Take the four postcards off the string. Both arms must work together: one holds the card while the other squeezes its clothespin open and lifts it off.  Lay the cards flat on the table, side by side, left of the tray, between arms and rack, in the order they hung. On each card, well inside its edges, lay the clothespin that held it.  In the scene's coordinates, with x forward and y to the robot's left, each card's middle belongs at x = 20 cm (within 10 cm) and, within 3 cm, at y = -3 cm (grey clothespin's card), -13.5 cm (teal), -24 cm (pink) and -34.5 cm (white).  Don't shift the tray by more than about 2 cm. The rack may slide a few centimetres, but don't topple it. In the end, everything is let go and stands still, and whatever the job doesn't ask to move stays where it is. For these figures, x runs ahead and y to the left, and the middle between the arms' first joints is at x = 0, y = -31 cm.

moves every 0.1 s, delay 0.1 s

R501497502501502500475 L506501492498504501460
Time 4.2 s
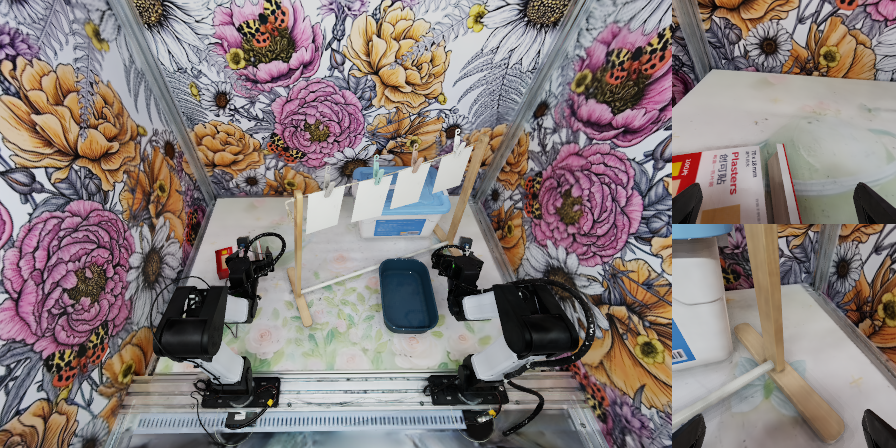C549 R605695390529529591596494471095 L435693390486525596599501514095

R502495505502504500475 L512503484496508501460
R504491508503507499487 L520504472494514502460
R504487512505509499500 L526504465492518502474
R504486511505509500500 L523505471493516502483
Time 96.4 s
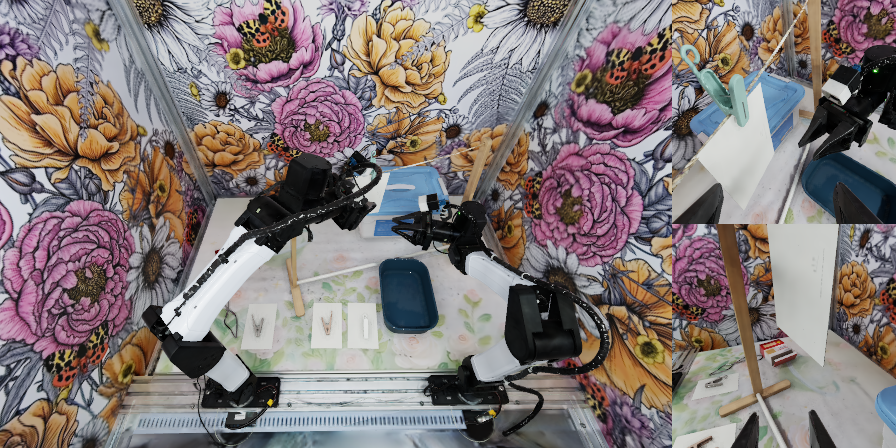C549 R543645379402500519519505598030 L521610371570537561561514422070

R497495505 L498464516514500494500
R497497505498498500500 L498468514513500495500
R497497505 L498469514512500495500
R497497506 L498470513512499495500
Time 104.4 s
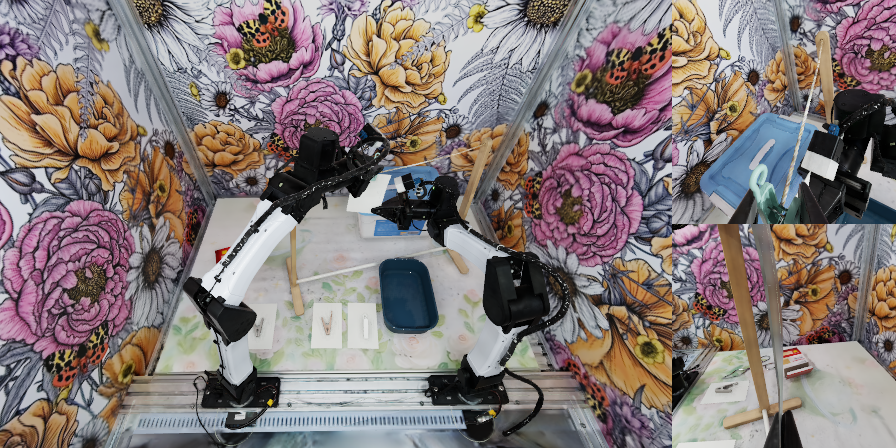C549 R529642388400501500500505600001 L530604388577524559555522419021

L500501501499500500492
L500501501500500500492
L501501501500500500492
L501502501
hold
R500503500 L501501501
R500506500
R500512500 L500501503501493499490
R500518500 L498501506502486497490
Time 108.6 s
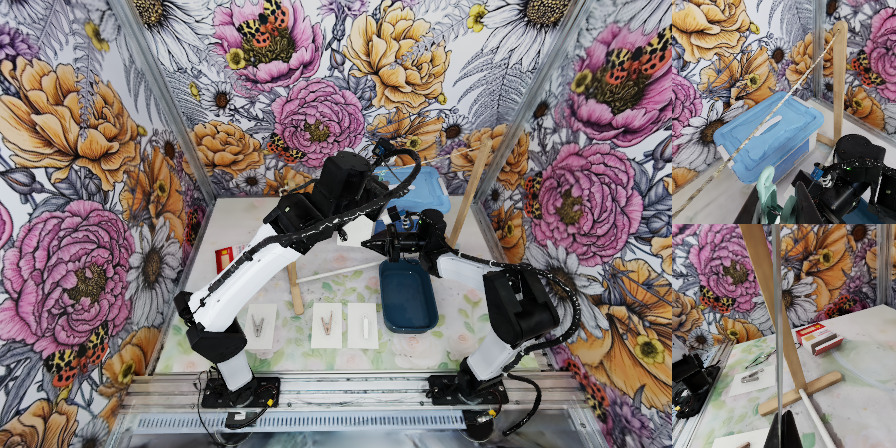C549 R521662370400506502503529596002 L529604370554534577578514439021

R487507476486504496499 L468539483483492504490
R487506476487503496499 L468537482484493504490
R487505475487503496499 L467535482484492503490
R487506476487503496499 L466535482484492503490
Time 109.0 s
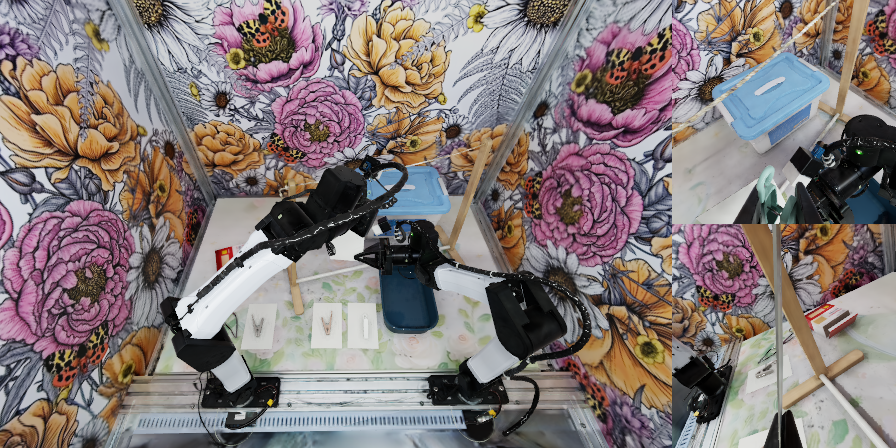C549 R516667363401512503508543590002 L522616365547549573581508442021

R488507476486503495499 L466536482484492503490
R488506476487503495499 L467538481483492504490
R488506476486504495499 L467539480483492504490
R488506475487504495499 L467539481483492503490
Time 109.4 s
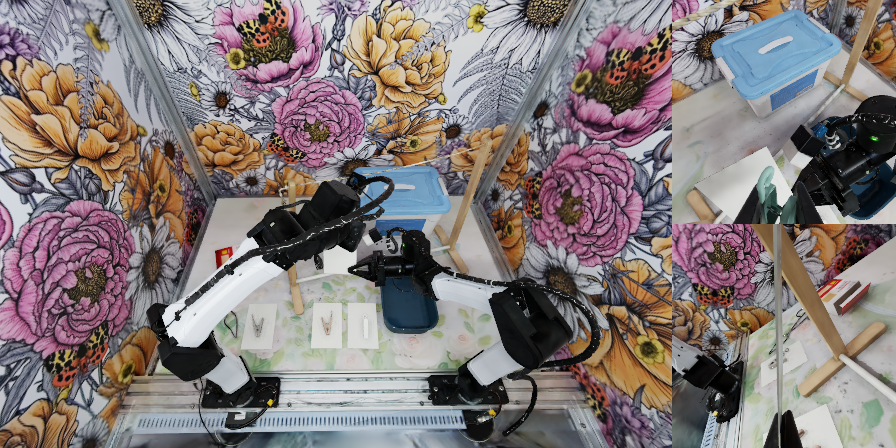C549 R512672355402519502513556582002 L514627360540561568585503448021

R488507476486504495499 L467541480482493503490
R488507476486504495499 L467540479482493503490
R489506478487504495499 L468538479482493503490
R489506477487503495499 L469539477482493503490
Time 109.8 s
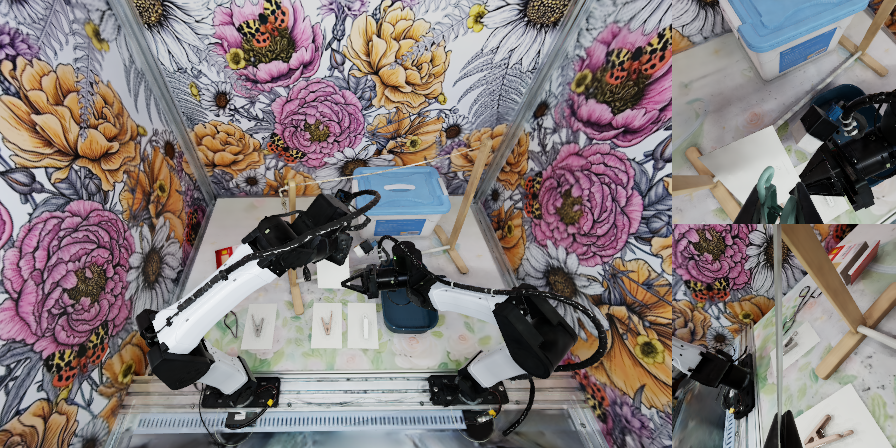C549 R508677347404527501519567571002 L506639355532573560589498454021

R488505478487503495499 L468540477482492503490
R488505478487503495499 L469539476482492503490
R488505478487504495499 L469538476482492504490
R487506479487504495499 L469538475482492504490
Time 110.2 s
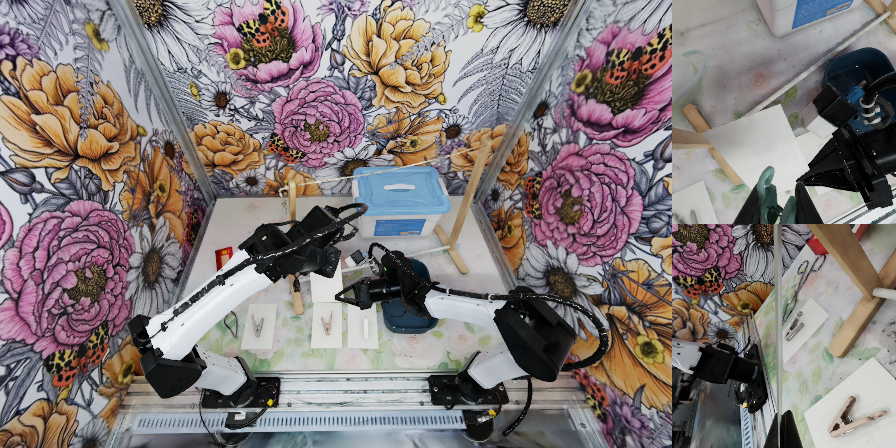C549 R503682339406534498526575560002 L498650350525583550592495462021

R488505481487504495499 L470537475482493504490
R486506482487504495499 L469538474481492504490
R484508482486505494499 L469537473481492504490
R482508483487504494499 L471536473482492504490
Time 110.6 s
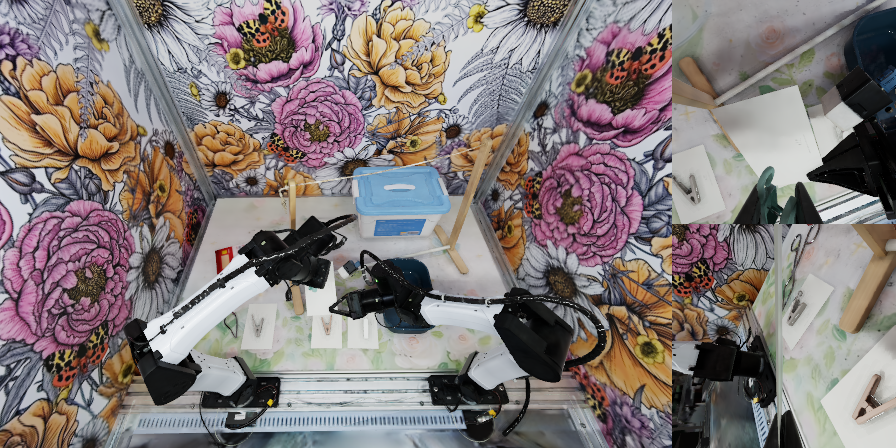C549 R499686332408540496533581548002 L491661344518591538595493470021

R479508484486505494499 L471537472482492504490
R476504486486505494499 L471537472481492504490
R476500487488505496499 L471535473482492504490
R474500485488504496499 L471535473481492504490
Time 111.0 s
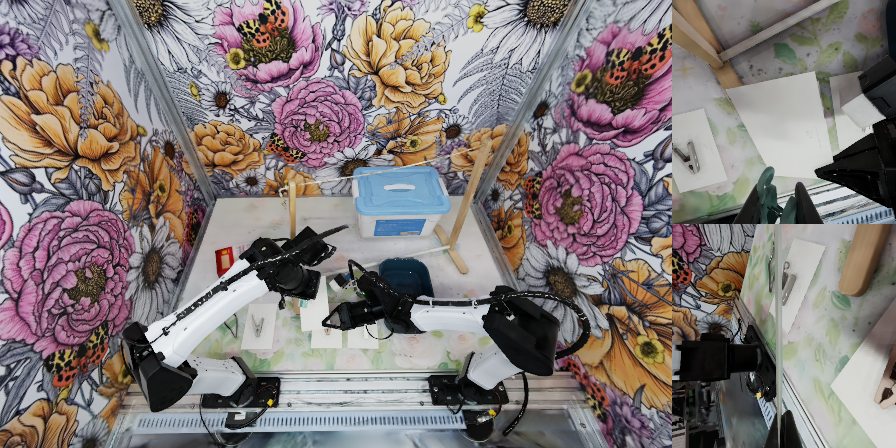C549 R494692325413548492543584534002 L483672339511596524598494479021

R474502483487505495499 L472535472481492504490
R474502484487504495499 L474532473482493504490
R473504482487504495499 L474533473481493504490
R472505481487505495499 L474533473481492504490
